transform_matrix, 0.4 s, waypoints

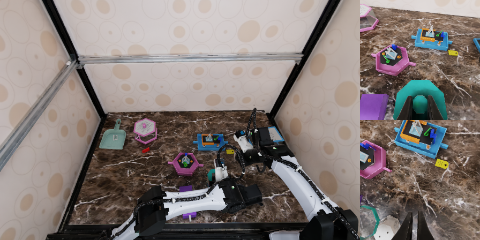R 330 -215 173, 44 27 -86, 39 -92 -9, 8. L 241 -106 172, 82 10 -56, 15 -99 4, 18. Camera -109 38 907, 67 2 -74, 2 -100 -1
right matrix: 0.809 0.393 0.437 0.330 0.299 -0.915 0.271 -0.215 0.506 -0.089 -0.858 0.173; gripper: 0.008
left matrix: 0.552 0.148 0.821 0.241 0.118 -0.988 0.099 -0.106 0.826 0.043 -0.562 0.172; gripper: 0.018

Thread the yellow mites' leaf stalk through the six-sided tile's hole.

right matrix: 0.808 0.344 0.479 0.333 0.233 -0.932 0.276 -0.239 0.542 -0.112 -0.833 0.177
left matrix: 0.516 0.094 0.851 0.194 0.048 -0.996 0.081 -0.144 0.855 -0.001 -0.518 0.146; gripper: 0.000
